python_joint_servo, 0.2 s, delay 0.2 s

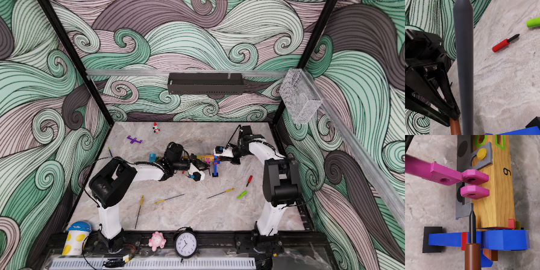R joints 6 105 75 -46 -39 -87, 367 -163 119, 13 65 -75, 97 5 22, 10. L joints -37 111 57 30 45 77, 310 -86 139, 8 -96 -28, -52 20 -83, 9. Camera -134 -53 896, 65 -1 -76, 0 -100 1
right.servo_j([0.099, 1.832, 1.309, -0.810, -0.683, -1.519])
right.gripper.move(0.010)
left.servo_j([-0.642, 1.944, 1.000, 0.532, 0.788, 1.345])
left.gripper.move(0.009)

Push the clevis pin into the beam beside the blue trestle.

right.gripper.move(0.000)
left.servo_j([-0.642, 1.943, 1.014, 0.519, 0.789, 1.352])
left.gripper.move(0.000)
